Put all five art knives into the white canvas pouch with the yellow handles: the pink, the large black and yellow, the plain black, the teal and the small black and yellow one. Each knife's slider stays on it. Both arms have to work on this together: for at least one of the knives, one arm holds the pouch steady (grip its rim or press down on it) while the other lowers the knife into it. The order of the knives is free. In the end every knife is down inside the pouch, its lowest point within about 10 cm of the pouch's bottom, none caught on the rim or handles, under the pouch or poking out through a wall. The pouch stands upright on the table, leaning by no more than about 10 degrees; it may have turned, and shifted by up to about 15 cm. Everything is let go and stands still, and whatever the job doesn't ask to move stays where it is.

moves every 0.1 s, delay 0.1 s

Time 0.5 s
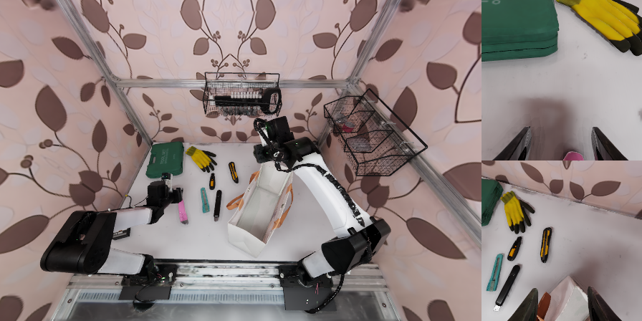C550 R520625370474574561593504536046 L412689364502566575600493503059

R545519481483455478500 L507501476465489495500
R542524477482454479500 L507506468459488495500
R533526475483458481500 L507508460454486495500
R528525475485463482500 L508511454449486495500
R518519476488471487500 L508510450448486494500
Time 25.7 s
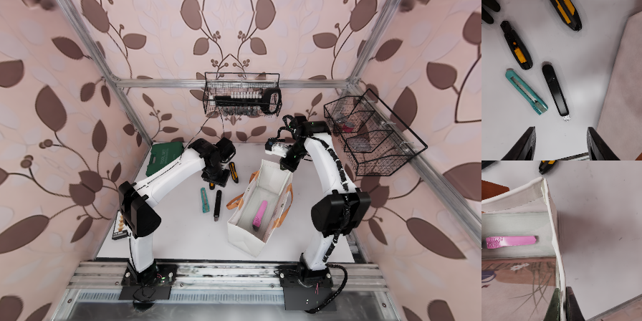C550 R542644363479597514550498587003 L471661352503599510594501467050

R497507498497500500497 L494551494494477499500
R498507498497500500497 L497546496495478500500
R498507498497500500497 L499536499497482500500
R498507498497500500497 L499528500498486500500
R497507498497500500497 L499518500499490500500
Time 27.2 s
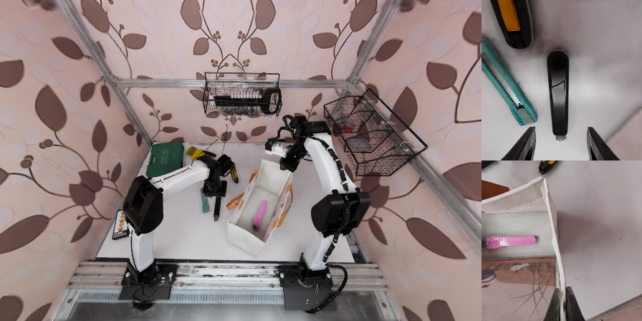C550 R542644363479597514550498587003 L468683349500600499600500495050

R498507498497500500497
R497507497497500500497
R497507497 L500503501
R498507497497500500497 L500505502501500500500
R498507498497500500497 L501512502
R498507498497500500497 L501517503501499499500
R497507498497500500497 L501523503
R498507498497500500497 L501527503
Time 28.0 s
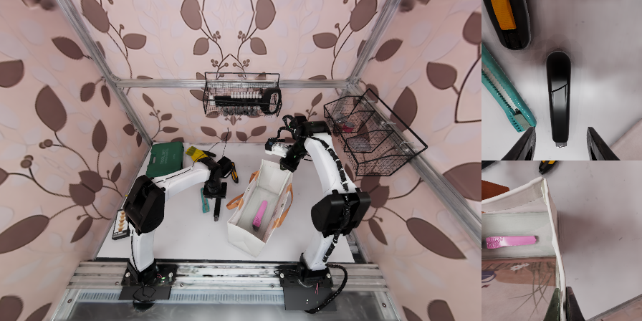C550 R542644363479597514550498587003 L467687348500600498600500496050

R498507497497500500497 L502528503
R498507497497500500497 L503527504
R498507498497500500497 L502520503502500499500
R497507498497500500497 L502514503501500499500
R497507498 L502507503
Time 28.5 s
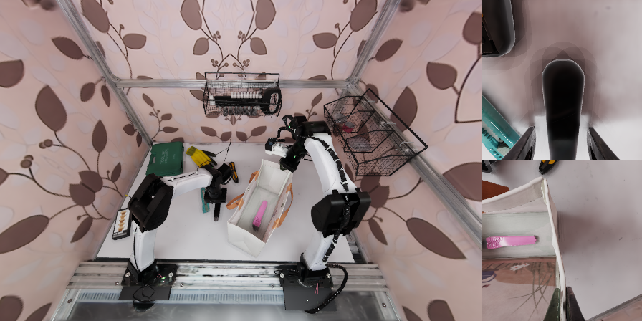C550 R542644363479597514550498587003 L466698348499600498600501496050

R498507498497500500497 L502502503
R497507498 L501502502
R497507497497500500497 L501502502
R498507498 L501502502501500500486
R498507498497500500497 L501502502501500500486
R497507498 L500501501501500500492
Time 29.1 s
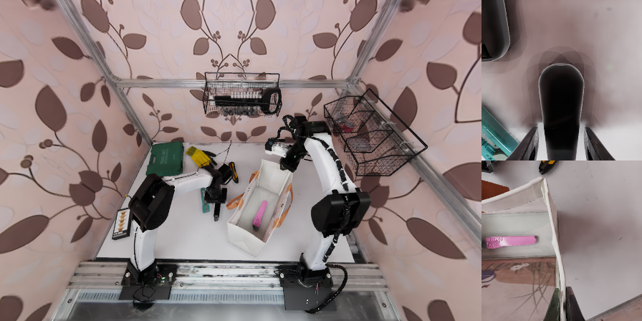C550 R542644363479597514550498587003 L467699348500600498600500496041

R497507497497500500497
R498507497497500500497
R498507497497500500497
R497507498497500500497 L500501500500500500463
R497507498497500500497 L500501500500500500463
R498507498497500500497 L500501499500500500473
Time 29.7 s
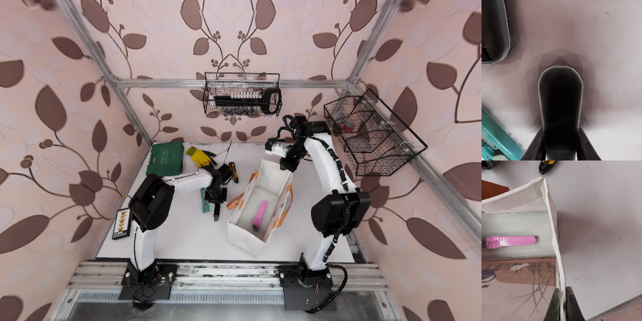C550 R542644363479597514550498587003 L467699348500600499600500496028

R498507498497500500497 L500501499500500500473
R497507497497500500497 L500501499500500500473
R497507498
R498507498497500500497
R498507498497500500497
R497507498
R497507498497500500497
R498507498497500500497
R498507498497500500497
R498507497497500500497
R497507498 L500494499
R497507498497500500497 L500487499
R498507498497500500497 L500466497499503499490
R498507498497500500497 L502444497499506497490
R497507497497500500497 L505417495500512493490
R497507498497500500497 L508396494502517489490
R498507498497500500497 L511385488503523485490
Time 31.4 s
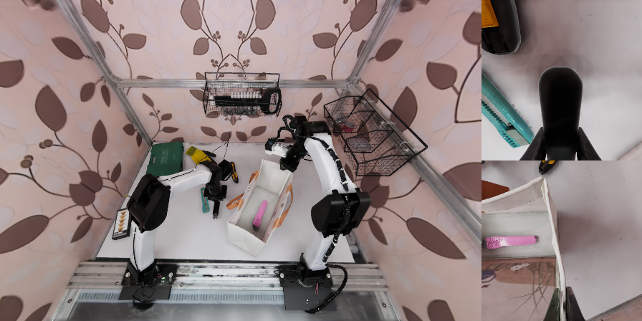C550 R542644363479597514550498587003 L467689349501600497600499492028

R498507498497500500497 L511385481502527483490
R498507498 L516393471501528480490
R497507498497500500497 L520399464500529479490
R497507497497500500497 L532406458501522477490
R498507498497500500497 L543409456502516475490
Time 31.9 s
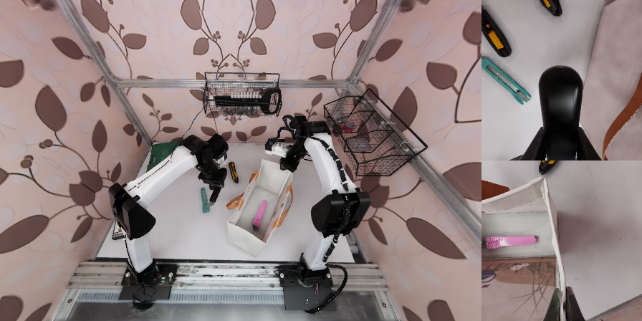C550 R542644363479597514550498587003 L475650347523597500592479466028

R498507498497500500497 L558428451502506480490
R497507498497500500497 L567442451502496484490
R497507497 L571475459506492495490
R498507498 L569501470511490504490
R498507498 L559532483516493512490
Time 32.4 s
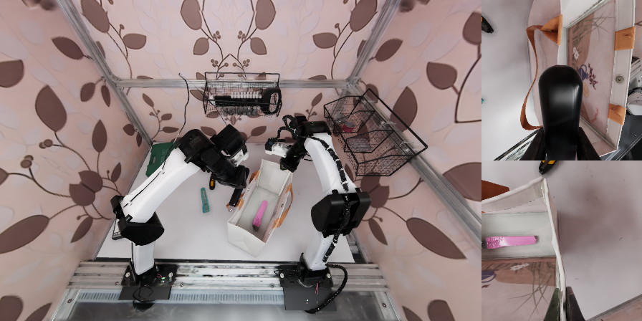C550 R542644363479597514550498587003 L500628330542591505582465456028

R497507498497500500497 L550549492520496515490
R497507497497500500497 L534560499516497514490
R498507498497500500497 L528563504512497509490
R497507498497500500497 L519562507504498504490
R497507498497500500497 L515558508500498500490
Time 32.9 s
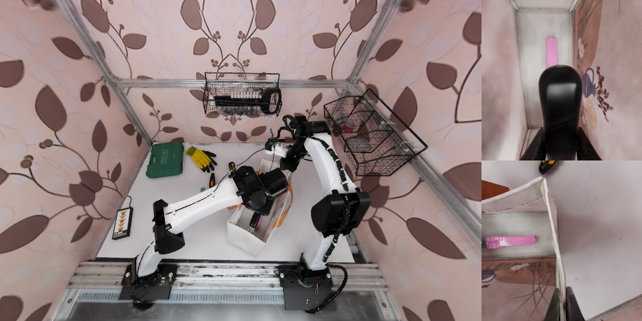C550 R542644363479597514550498587003 L516656322518597515588491453028

R498507498 L513551504496500498490
R498507497497500500497 L510547501493501496490
R498507497497500500497 L508543498491501496490
R497507498497500500497 L505541495490502497490
R497507498497500500497 L506534494492503497490
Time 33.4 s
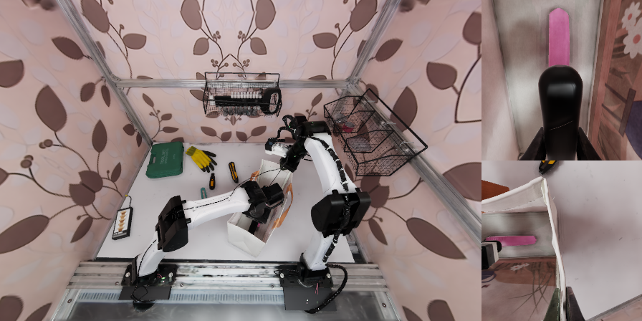C550 R542644363479597514550498587003 L514682322511599507589493455028

R498507497497500500497 L505530494493504497490
R498507498 L505519496495504497490
R498507498 L506510497496503496490
R498507498 L507501499498503496490
R498507497 L506496499499503496490
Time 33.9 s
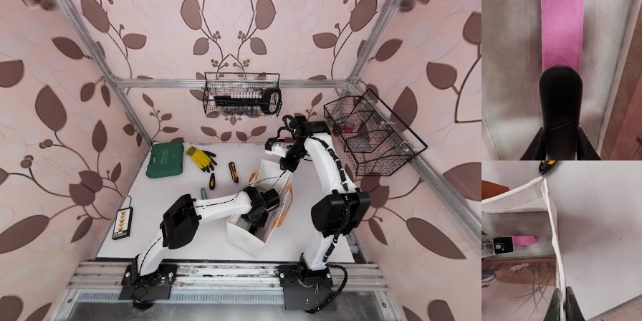C550 R542644363479597514550498587003 L513694321510600499589491456028

R498507497 L506497499500503497490
R498507497 L506496499500503497490
R498507497 L506496499500503497490
R498507497 L506496499500503497490
R498507497 L506496499500502497490
R498507498 L505496499500501497490
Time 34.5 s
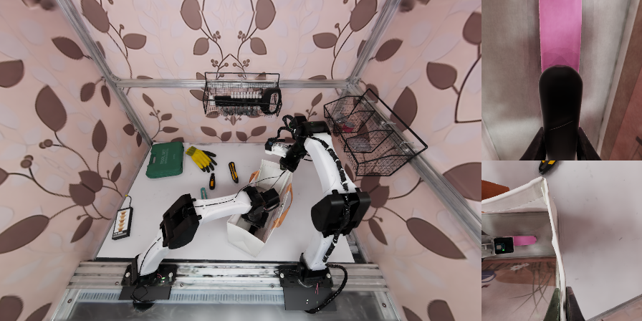C550 R542644363479597514550498587003 L514694321510599498588490454028

R498507497 L505497500
R498507497 L504497500
R498507497497500500497 L503497500
R498507497 L503497500
R498507497 L501497500
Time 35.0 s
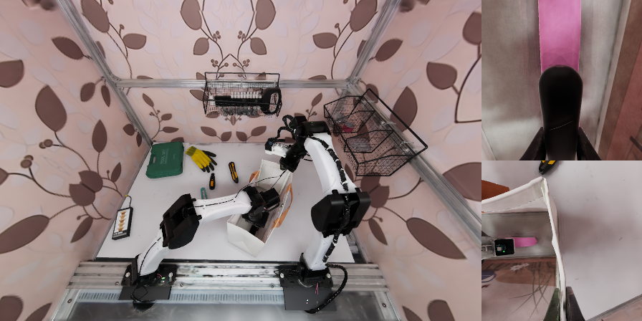C550 R542644363479597514550498587003 L515694321512599498588489454028

R498507498 L500497500
R498507497 L499497500
R498507497 L499498499
R498507497 L498498499
R498507497 L498498500
R498507497 L499491499501500501514
R498507497 L501484497501500501511
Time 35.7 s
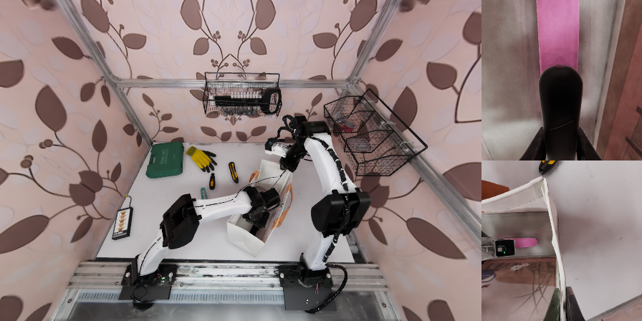C550 R542644363479597514550498587003 L515694321513599498588488454028

R498507497 L502465497503500501510
R498507497497500500497 L505446498505499500500
R498507497 L506430499508498498500
R498507497497500500497 L502422498509498498500
R498507497497500500497 L495417499511497498500
